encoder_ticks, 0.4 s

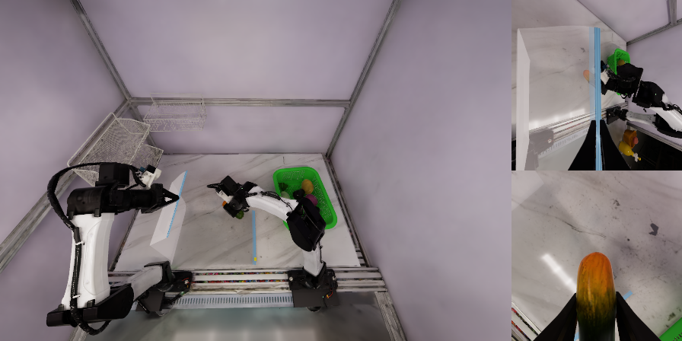R joints 49 109 87 -45 0 -2, 286 41 115, 23 27 -93, 78 -63 1, 44. L joints 6 64 91 -89 40 -15, 205 219 351, 41 -60 -68, 2 -75 67, 3. Camera -122 -47 911, 63 -3 -78, -2 -100 2
2608,3290,3037,1531,2048,2028,44,2117,2777,3080,1036,2504,1879,3

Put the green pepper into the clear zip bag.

2664,3339,3116,1547,2007,1918,34,2114,2771,3080,1036,2504,1879,0
